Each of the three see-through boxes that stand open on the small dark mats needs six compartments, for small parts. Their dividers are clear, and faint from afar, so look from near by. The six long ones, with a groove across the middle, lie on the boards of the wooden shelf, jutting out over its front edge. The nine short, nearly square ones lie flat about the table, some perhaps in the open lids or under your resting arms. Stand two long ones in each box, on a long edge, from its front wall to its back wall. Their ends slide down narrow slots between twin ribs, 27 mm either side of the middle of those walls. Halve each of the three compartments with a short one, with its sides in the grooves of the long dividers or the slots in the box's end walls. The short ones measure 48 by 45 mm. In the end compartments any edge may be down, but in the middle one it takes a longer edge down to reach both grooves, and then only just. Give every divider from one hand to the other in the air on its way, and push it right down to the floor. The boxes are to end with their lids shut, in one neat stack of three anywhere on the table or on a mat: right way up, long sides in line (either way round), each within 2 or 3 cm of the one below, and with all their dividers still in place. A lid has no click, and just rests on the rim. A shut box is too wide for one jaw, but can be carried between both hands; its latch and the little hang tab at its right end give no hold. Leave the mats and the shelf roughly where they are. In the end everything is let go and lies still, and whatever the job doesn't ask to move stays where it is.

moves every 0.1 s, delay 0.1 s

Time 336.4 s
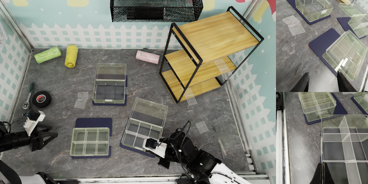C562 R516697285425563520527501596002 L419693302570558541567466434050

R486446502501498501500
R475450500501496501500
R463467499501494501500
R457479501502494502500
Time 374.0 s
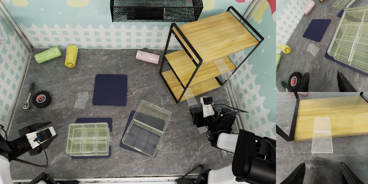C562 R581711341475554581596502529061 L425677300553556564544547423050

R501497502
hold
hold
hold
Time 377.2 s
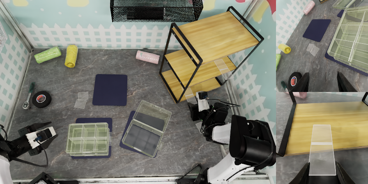C562 R578714349475551582596499529043 L425677300553556564544547423050

hold
R500501498
R500501498
R500501498
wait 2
R503492490 L512495505496498497490
R506482480 L524490510492496495490
R510478468 L527488513491494494494
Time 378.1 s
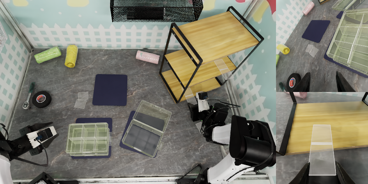C562 R578714348476551582596499529043 L428676300556556562543544421043

R512477464 L519488515490489495500
R510484460499497500490 L511490518490486495500
R502494467497496501490 L503492517492487497500
R498490467497495501490 L504489519494487497500
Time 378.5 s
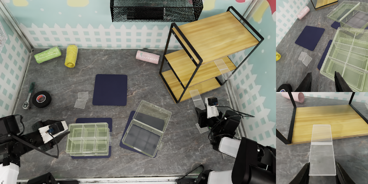C562 R585706338479549584597499524043 L439674301559558556546533417040

R496485466498494501490 L506485521495488498500
R496479461499494501490 L512481522496489498500
R494486469498495501490 L506481521499490499500
R486487470497494502490 L505482522499488499500
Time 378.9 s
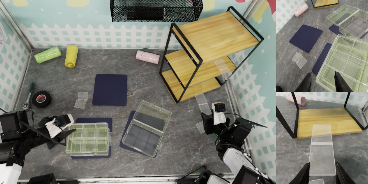C562 R588698329481547586597496524043 L444672303559561552550522417040

R480485470496494503490 L507481523498488498500
R479475469498494503490 L513479524498490498500
R483480476498495503490 L508479523501490498500
R483479477497495503490 L508479523501489498500
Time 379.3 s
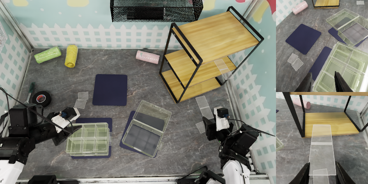C562 R585690321479546586596495526043 L449671306559564549555513417040

R483473477498496503490 L510479523500489498500
R482464475499496502490 L515474525500490497500
R484468480501496501490 L510476524502491497500
R479471482500496504490 L510477524502490497500
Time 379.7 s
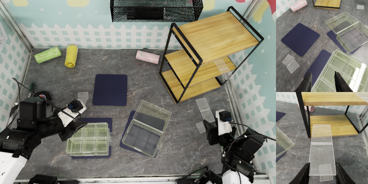C562 R582682315478545587596494527043 L454669309558567546559505419040

R474473481500497506490 L512477523501490496500
R470466480502498507490 L518475525500490496500
R476469485502499506490 L513476524503491496500
R474472490502502510490 L513476524502490496500
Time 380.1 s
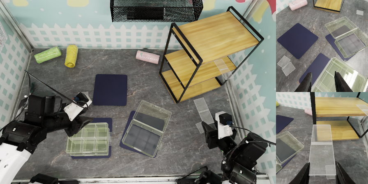C562 R575673310474541588595495530043 L460667311558568544562497422040

R471478495501504514490 L514476524501490496500
R465473496504506516490 L519473526500490495500
R481477499504509513490 L514476522502491496500
R488474503505514514490 L513477522502491495500
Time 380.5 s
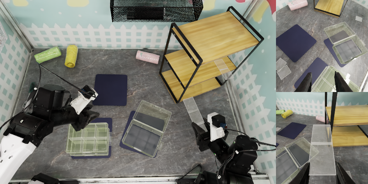C562 R559666306461535585592506539044 L466664315558569542566490426040

R489472507506517515490 L515477523501490495500
R478467506509514516490 L521474525500491494500
R481461508511517518490 L524473525499491494500
R488459512511522520490 L523473525499490494500
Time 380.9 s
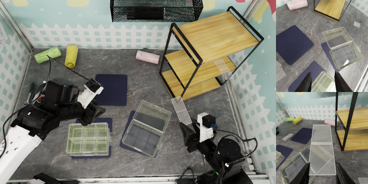C562 R549663305458531585591515539044 L471661318559570541569483429040

R488459514511523521490 L522475524498490494500
R486456513512522522490 L521477523497489494500
R486452513513521524490 L521478522497489494500
R484450511513519525490 L522478522496490494500
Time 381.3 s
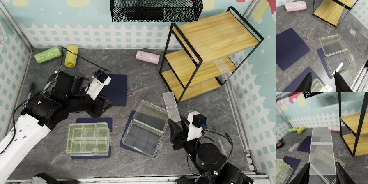C562 R538657307463522590592524532044 L479657322560570539571475435040

R481448510514517527490 L523477522496490494500
R478446508514515528490 L523477522496490493500
R478444507513514529490 L523479520496490494500
R476451511512513531490 L526478521495490493500
